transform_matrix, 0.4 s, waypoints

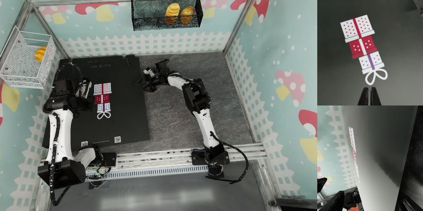R 428 84 67, -14 92 -38, 3 -38 -93, 72. L 250 318 199, 51 -13 -85, -23 -97 1, 0. Camera -166 -7 965, 46 -2 -89, -2 -100 1
right matrix: 0.990 0.028 -0.140 0.428 0.140 -0.378 0.915 0.084 -0.027 -0.925 -0.378 0.067; gripper: 0.072
left matrix: 0.828 -0.226 0.513 0.250 -0.186 -0.974 -0.128 0.318 0.529 0.011 -0.849 0.199; gripper: 0.000

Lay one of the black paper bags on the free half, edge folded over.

right matrix: 0.990 0.028 -0.138 0.429 0.138 -0.383 0.913 0.085 -0.027 -0.923 -0.383 0.067
left matrix: 0.822 -0.220 0.525 0.250 -0.183 -0.975 -0.122 0.318 0.539 0.004 -0.843 0.198
